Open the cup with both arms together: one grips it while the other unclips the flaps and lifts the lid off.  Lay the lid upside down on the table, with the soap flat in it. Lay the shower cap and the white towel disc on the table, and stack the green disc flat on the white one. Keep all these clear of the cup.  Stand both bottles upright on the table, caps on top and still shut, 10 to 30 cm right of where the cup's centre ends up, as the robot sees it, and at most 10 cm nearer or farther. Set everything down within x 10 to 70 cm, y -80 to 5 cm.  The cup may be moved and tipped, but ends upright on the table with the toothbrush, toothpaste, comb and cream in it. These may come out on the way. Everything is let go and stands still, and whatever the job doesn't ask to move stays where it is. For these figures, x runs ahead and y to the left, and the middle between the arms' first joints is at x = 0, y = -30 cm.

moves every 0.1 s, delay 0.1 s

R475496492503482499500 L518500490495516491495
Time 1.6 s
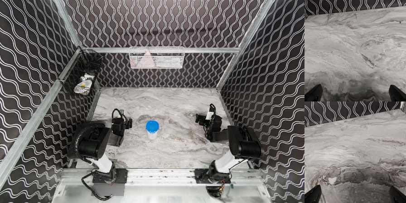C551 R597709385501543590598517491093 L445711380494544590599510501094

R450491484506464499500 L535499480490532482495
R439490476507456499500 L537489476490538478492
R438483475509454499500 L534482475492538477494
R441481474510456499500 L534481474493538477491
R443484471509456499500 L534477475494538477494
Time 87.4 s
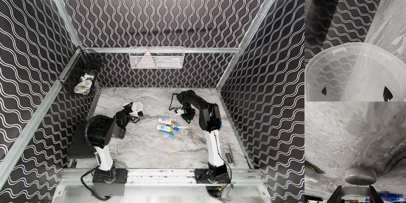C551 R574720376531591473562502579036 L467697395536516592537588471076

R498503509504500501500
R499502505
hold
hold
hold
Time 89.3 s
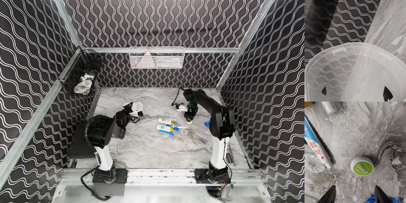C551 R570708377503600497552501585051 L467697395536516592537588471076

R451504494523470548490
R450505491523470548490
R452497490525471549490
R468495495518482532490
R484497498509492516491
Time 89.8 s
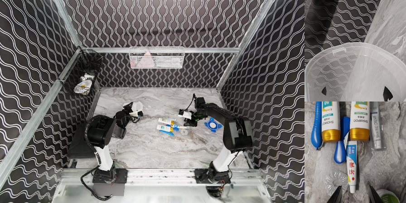C551 R558711367450586509524504597033 L467697395536516592537588471076

R491496503505497506495
R495498501502499504500
R495499500502499503500
R495499500501499503500
R495499499501499503500
R495499499501499503500
R496499499501499503500
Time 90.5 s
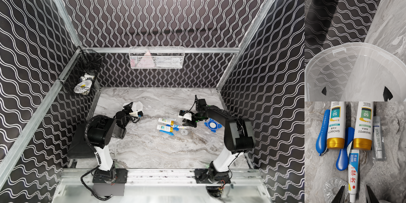C551 R556710367444582511520500598027 L467697395536516592537588471076

R497499499
R498499499
R498500500
hold
hold
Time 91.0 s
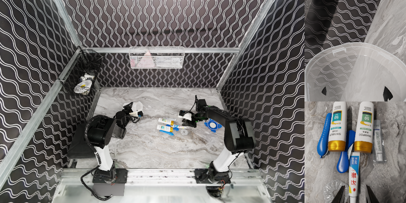C551 R555710367442580512519500598027 L467697395536516592537588471076

hold
hold
R500513504502500500500
R501525508505500500500
R501534506504500500500
R501537504
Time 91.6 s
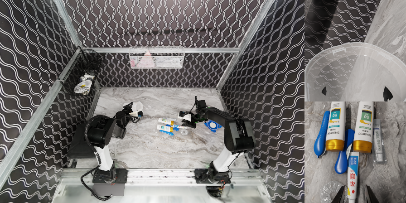C551 R555713368441580514519497598027 L467697395536516592537588471076

R501533501498500500500
R501528497496500500500
R501518499497500500500
R501513498
R501510499
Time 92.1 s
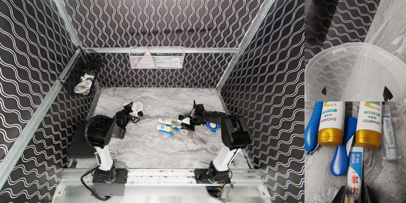C551 R555722367441580513519498598027 L467697395536516592537588471076

R501509499
R502509499
R502509498497500499500
R502508498
R501504500
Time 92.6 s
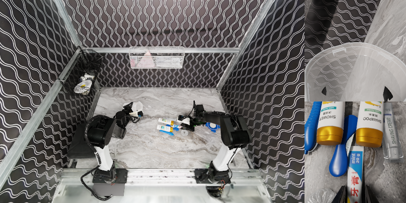C551 R555723367441580512519499598027 L467697395536516592537588471076

R502503500
R502503500
R502503500
R501503500
R502503500
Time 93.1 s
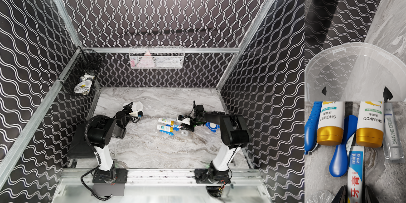C551 R555723367440579512519500598027 L467697395536516592537588471076

R502503500
R502503500
R502503500
R502503500
R502502500
R502502500500500499495 L500500499499500500505
R502502500500500499495
R502502500500500499490
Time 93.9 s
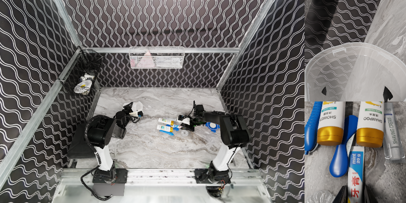C551 R555723366440579511519500598024 L467697395536516592537588471076

R501502501500500499490
R501502501500500499490
R501502501500501499492
R501502500500501499494
R501502500500501499495
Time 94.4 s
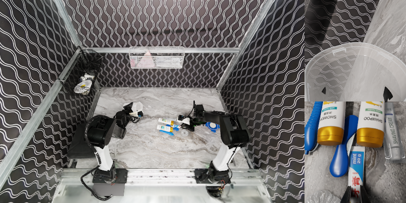C551 R555723366440580511519500598011 L467697395536517592536588470076

R502502500500501499495
R502502500500501499495
R512498493499499499505 L514500495501496500500
R523495486498497499500 L528501489502492499500
R523476482493501499500 L545504481502493499500
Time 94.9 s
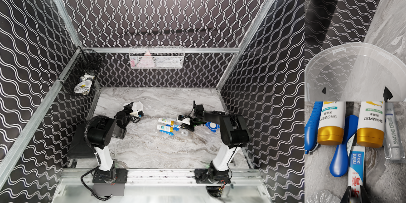C551 R556723367440579511518500598011 L469697394535517592536588470076

R519458477487505498500 L550507478501494498500
R488444483479516499500 L546509480501493499500
R460433494474526501500 L544514481499492499500
R438429498473528503500 L530513488499496500500
R430430494471527505500 L518507496500500499500
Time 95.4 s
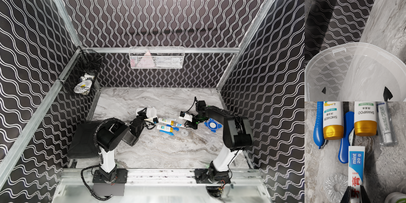C551 R557713365450586504532514594011 L495699383537517591535588469076

R433433489469526505500 L501503504
R435439487466526505500 L496503506
R436452491470523505500 L496503506
R437461495475519506500 L498503506
R445480505487510508500 L498503505
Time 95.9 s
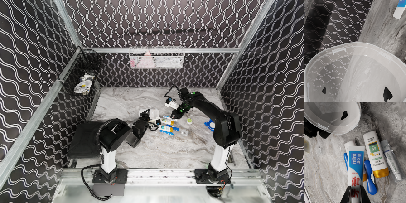C551 R531694369451587495555536576011 L498700381538517591535588469076

R450495515497503510500 L498503505
R456503516498501509500 L499503504
R455503517498501508500 L500500503
R458497516499500509500 L501495502
R462493513500499509500 L501492502502499498500
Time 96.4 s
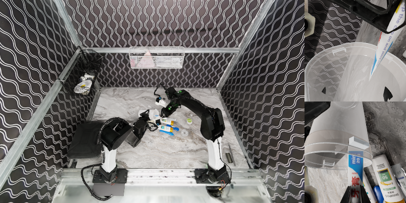C551 R515701375451586490559541570011 L497702382537519591534588468076

R475488506500499508500 L501494501
R483483502500500508500 L501494501
R489483499499500507500 L504494499
R489483498500500507500 L504494499
R489483498500499507500 L503494500
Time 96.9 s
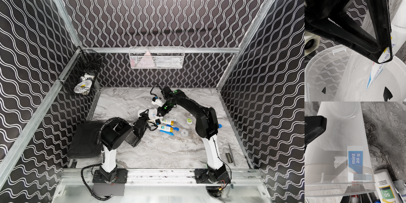C551 R510703378450586491558542570011 L496702383535519592535588469076

R489483498500499507500 L502494500
R489484498500499507500 L502495500
R491486498500499506500 L502496499
R493489497500499505500
R496491498500499504500
